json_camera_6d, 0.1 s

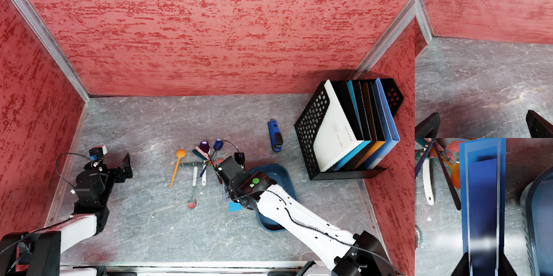R 93 175 784, -4 20 98, 100 2 4, 26. L -328 69 829, -1 -66 75, 100 -6 -5, 90. Camera 871, 1 -48 -88
{"right": {"position": [0.093, 0.175, 0.784], "rotation": [0.011, -0.980, 0.198, 0.999, 0.018, 0.038], "gripper": 0.026}, "left": {"position": [-0.328, 0.069, 0.829], "rotation": [-0.080, -0.747, -0.660, 0.997, -0.064, -0.049], "gripper": 0.090}}

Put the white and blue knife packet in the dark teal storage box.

{"right": {"position": [0.125, 0.179, 0.770], "rotation": [-0.062, -0.982, 0.177, 0.990, -0.039, 0.135], "gripper": 0.000}, "left": {"position": [-0.328, 0.069, 0.829], "rotation": [-0.080, -0.746, -0.661, 0.997, -0.064, -0.049], "gripper": 0.090}}
